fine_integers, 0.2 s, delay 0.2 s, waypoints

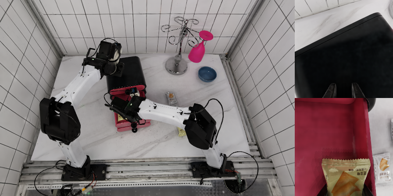R 275 36 102, 51 -16 -84, 8 -97 23, 39. L 469 149 201, 60 -19 -78, -31 -95 0, 22. Camera -109 22 884, 50 -2 -86, -3 -100 1
27517,3559,10163,28307,2030,7703,3870,46931,14936,20052,28325,-4484,10045,2226

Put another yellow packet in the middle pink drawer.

27791,4121,10049,28503,1662,8009,3750,46386,14910,17706,28737,-4674,9085,2247
